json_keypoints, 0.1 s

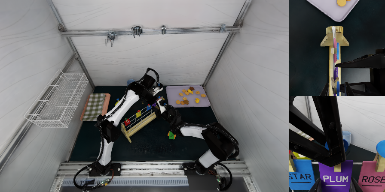R 373 -33 188, 78 61 -10, 62 -79 1, 36. L 379 -21 245, 30 -42 -85, -80 -61 2, 19. Camera -121 33 895, 64 1 -77, -1 -100 -2
{"right": {"points": [278.5, -106.8, 199.8, 355.4, -11.3, 187.4, 389.7, -55.2, 187.7]}, "left": {"points": [342.9, 29.4, 347.1, 363.7, -32.9, 244.8, 394.7, -9.3, 244.2]}}

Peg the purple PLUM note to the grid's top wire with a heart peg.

{"right": {"points": [278.5, -106.8, 199.8, 351.7, -6.6, 187.4, 393.4, -59.9, 187.8]}, "left": {"points": [343.3, 29.4, 350.7, 366.0, -34.1, 249.5, 397.5, -10.0, 249.2]}}
